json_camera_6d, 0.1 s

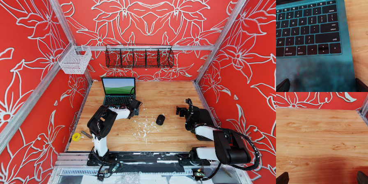R 372 123 911, 5 -42 91, 100 -2 -7, 96. L -68 153 982, -10 2 99, 99 14 10, 96. Camera 870, 0 -65 -76
{"right": {"position": [0.372, 0.123, 0.911], "rotation": [-0.045, -0.910, -0.413, 0.998, -0.018, -0.067], "gripper": 0.096}, "left": {"position": [-0.068, 0.153, 0.982], "rotation": [0.137, -0.990, 0.037, 0.986, 0.140, 0.096], "gripper": 0.096}}

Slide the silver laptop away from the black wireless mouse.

{"right": {"position": [0.372, 0.123, 0.911], "rotation": [-0.045, -0.909, -0.413, 0.998, -0.018, -0.068], "gripper": 0.096}, "left": {"position": [-0.090, 0.161, 0.977], "rotation": [0.184, -0.981, 0.059, 0.977, 0.189, 0.095], "gripper": 0.096}}
